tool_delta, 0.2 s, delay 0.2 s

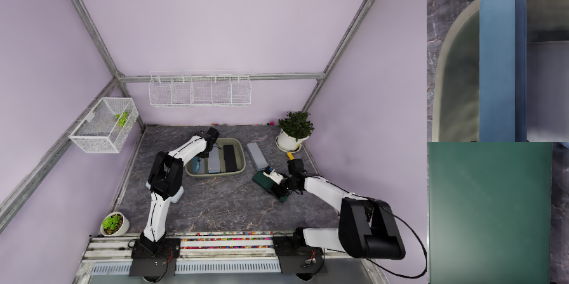R 318 774 320, -30 92 27, 69 1 73, 71. L -108 720 504, -40 84 37, 91 40 9, 26. Camera 795, 0 77 63, 100 1 0

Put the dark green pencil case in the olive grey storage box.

R496497505500500500455 L494496505504499503531
